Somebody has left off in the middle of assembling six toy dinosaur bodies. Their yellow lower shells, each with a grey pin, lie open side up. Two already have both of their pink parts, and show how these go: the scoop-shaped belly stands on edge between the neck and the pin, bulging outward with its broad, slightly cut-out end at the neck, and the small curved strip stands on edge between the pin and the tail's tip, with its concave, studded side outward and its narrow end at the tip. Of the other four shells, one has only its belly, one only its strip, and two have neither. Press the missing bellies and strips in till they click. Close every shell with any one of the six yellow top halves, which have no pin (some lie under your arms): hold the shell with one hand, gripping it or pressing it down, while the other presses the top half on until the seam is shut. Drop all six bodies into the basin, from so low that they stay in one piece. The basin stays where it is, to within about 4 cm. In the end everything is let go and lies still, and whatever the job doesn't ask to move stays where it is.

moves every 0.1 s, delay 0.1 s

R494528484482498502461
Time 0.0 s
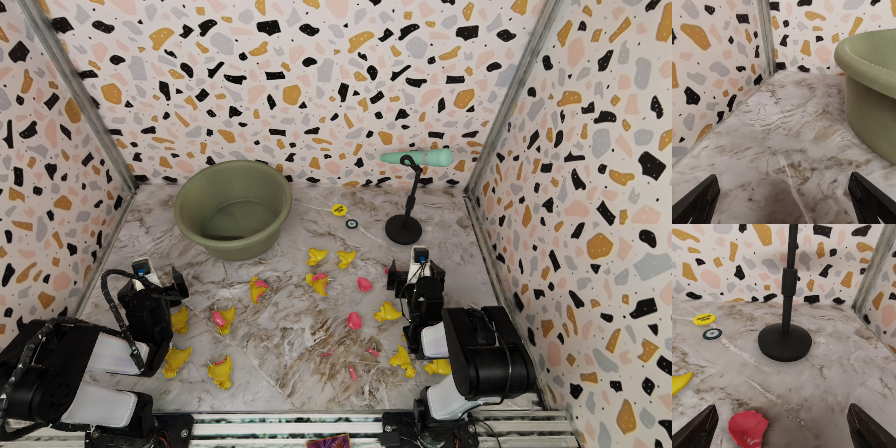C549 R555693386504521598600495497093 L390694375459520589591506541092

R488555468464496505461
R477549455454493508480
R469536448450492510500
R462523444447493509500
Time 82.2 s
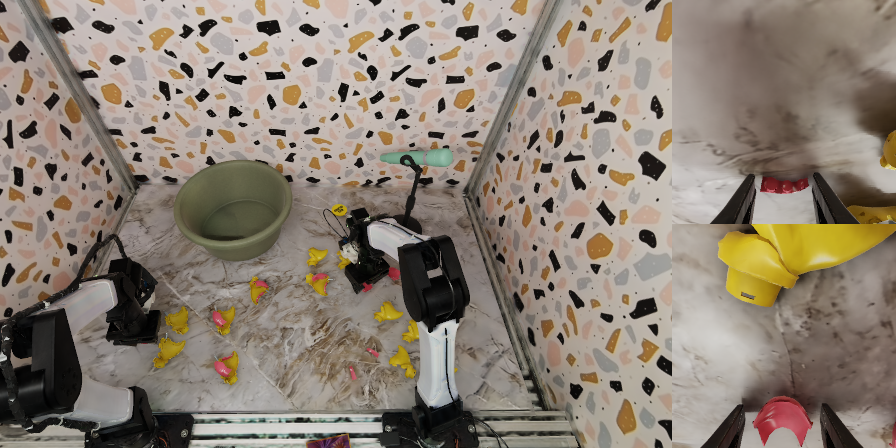C549 R525718380497600499584503554054 L388719339491600499599509512039

L501500498
L502500499
L502500499
L502500498
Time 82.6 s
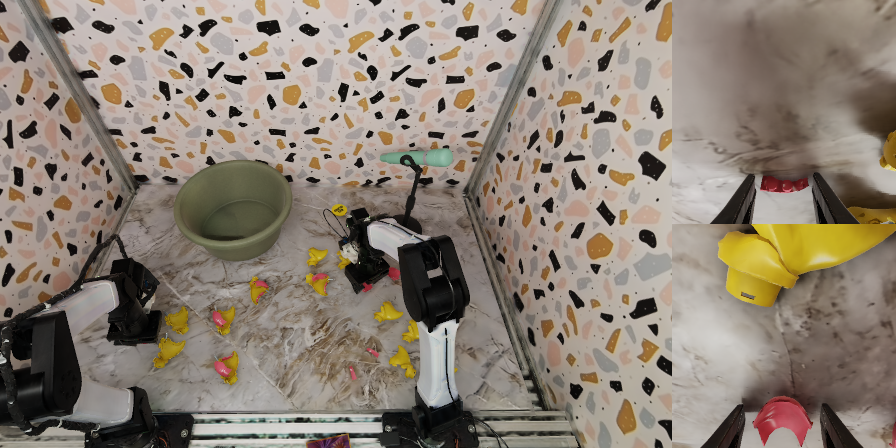C549 R525718380497600499584503554054 L388719339490599499599510512039

L502500498
L502500498
L502500498
L502500499
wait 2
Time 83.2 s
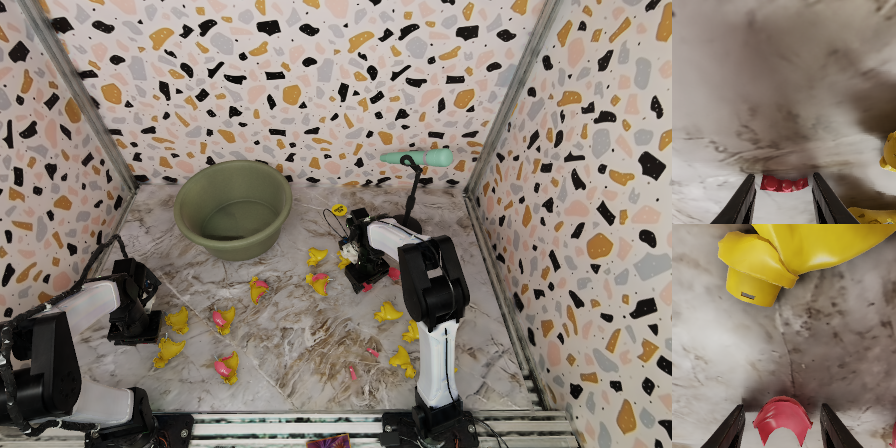C549 R525718380497600499584503554054 L389719339488599499598512513039

hold
hold
L501500500500500499461
L501500500500500499461
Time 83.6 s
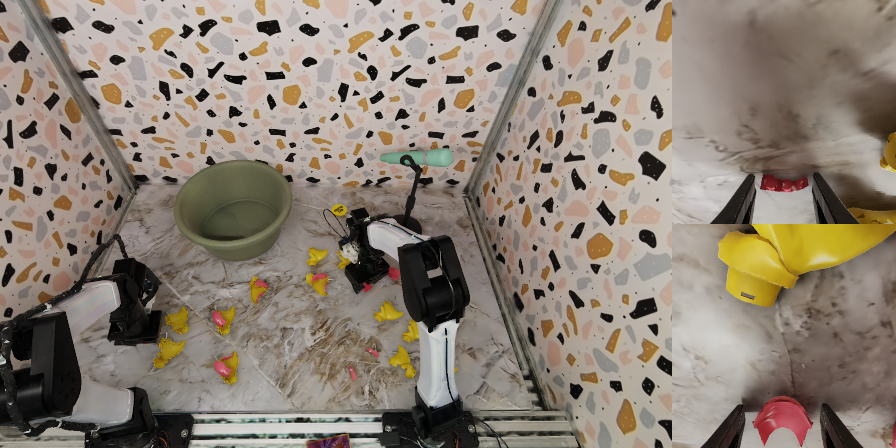C549 R525718380497600499584503554054 L389719339488599499598512513035

L499500500500500500470
L500500500500500500470
L500500500500500500470
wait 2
L500497496498500499490
L501494493496499499490
L500487491496497500490
L500479488495495502490
L509472491494494505490
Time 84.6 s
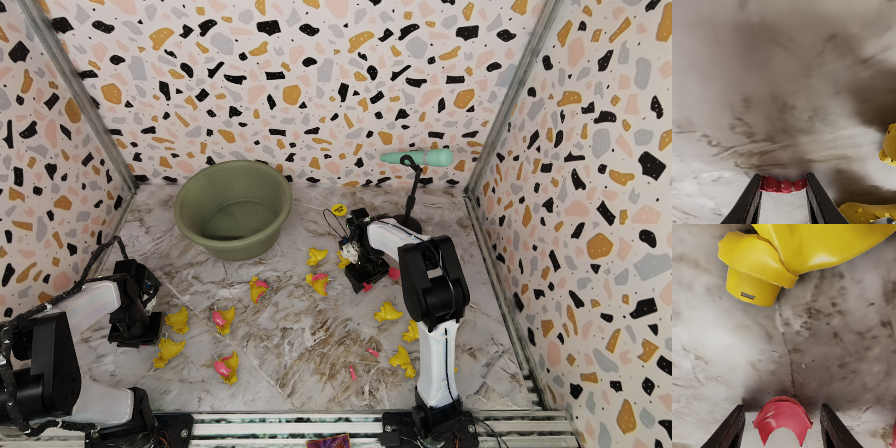C549 R525718380497600499584503554054 L390719337490599496598511514031

L517466497495493509490
L536467501494500515490
L549470500493504518490
L548479500494506518490
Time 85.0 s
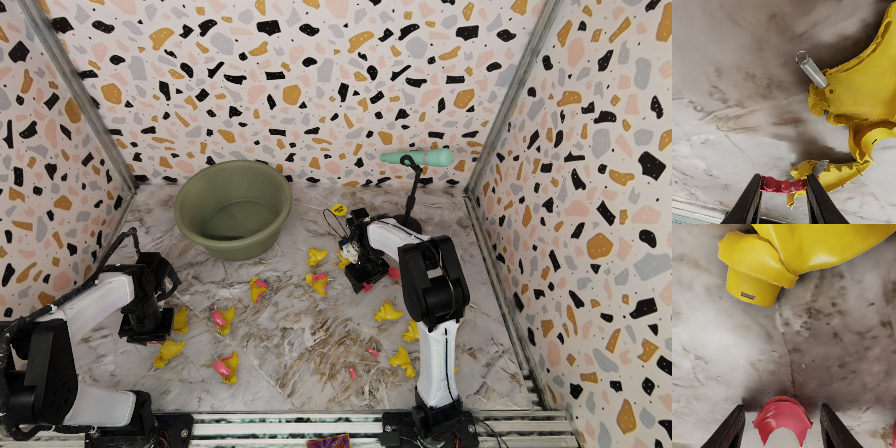C549 R525718380497600499584503554054 L400712337483598491598518510031

L538486500496504517490
L515490499499499513490
L501491499500497510490
L493491500501496507490
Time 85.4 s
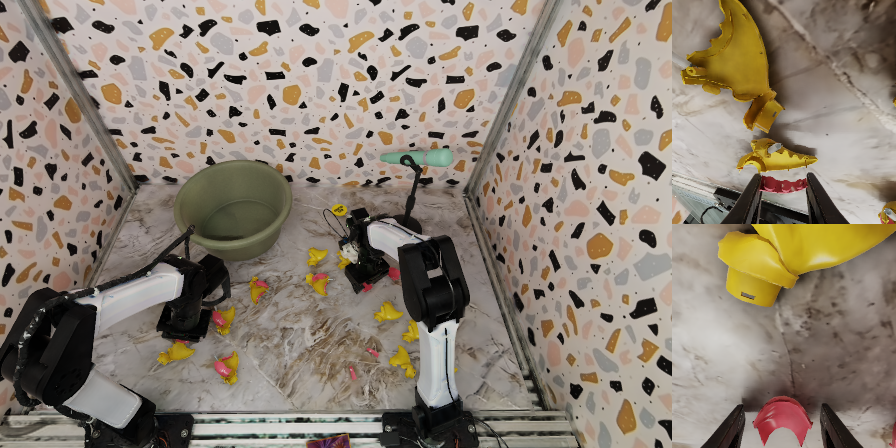C549 R525718380497600499584503554054 L414710336471595488596529498031

L493491502501498506490
L494491502500499505490
L494492503500499504490
L494492503500500504490
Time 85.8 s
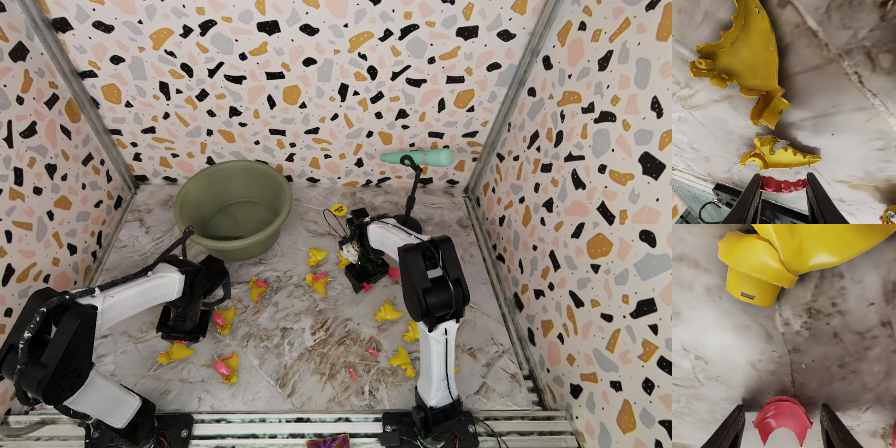C549 R525718380497600499584503554054 L413710336469594488595531501031

L496493503501500503490
L497495501
L498497500
hold
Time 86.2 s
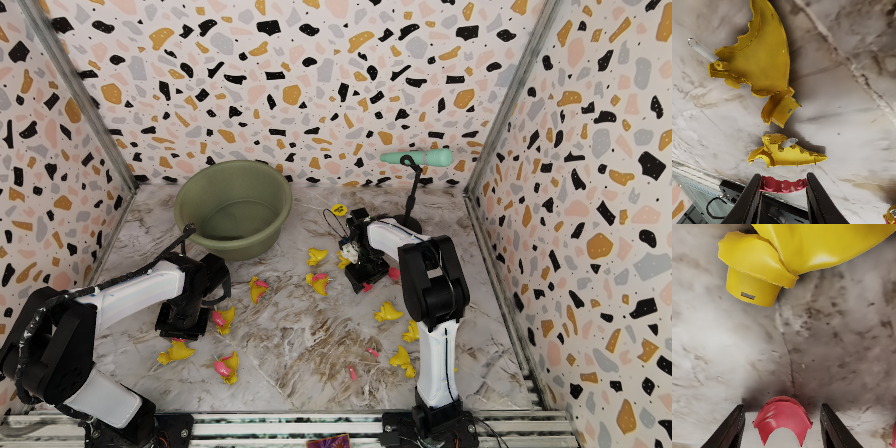C549 R525718380497600499584503554054 L412708336466593488594534502031

hold
hold
hold
L503499501499512499490
L504499501498523499490
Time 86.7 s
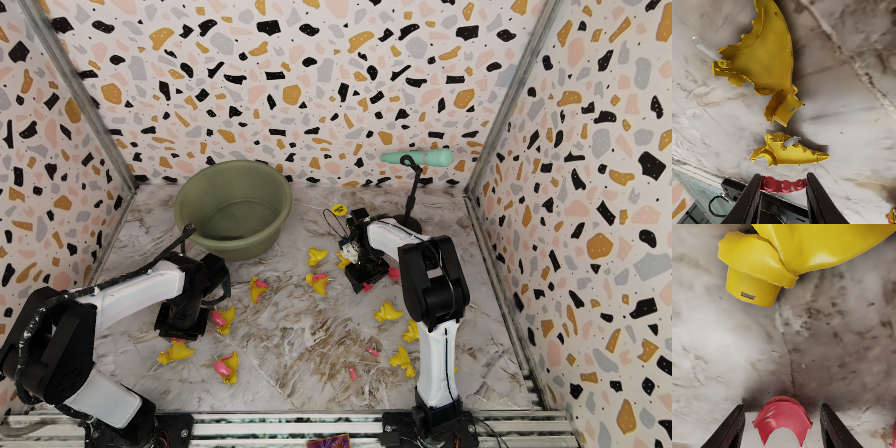C549 R525718380497600499584503554054 L412708336466593488594535501031

L510497497498538499490
L515496493499548498490
L514499490499547498490
L511503491499541499490
